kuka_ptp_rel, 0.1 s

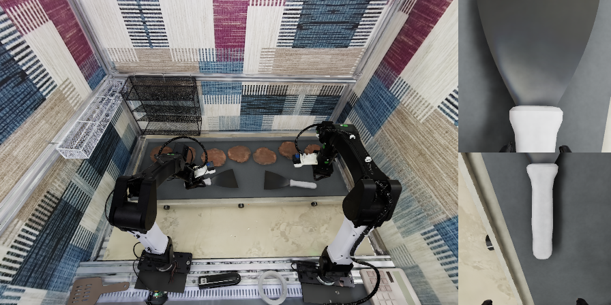R joints 4 107 104 -86 1 -80, 349 -290 173, -1 -2 -100, 99 -12 -1, 54. L joints -3 93 59 -42 29 65, 319 204 84, 17 -50 -85, -95 -32 0, 31. Camera -133 55 865, 63 4 -77, 7 -100 1

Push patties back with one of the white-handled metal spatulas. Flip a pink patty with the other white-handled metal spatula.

R: GRIP(55.3)
L: PTP_REL {A1 -0.04, A2 0.62, A3 -0.98, A4 2.32, A5 -0.07, A6 -0.13}
L: GRIP(0.0)
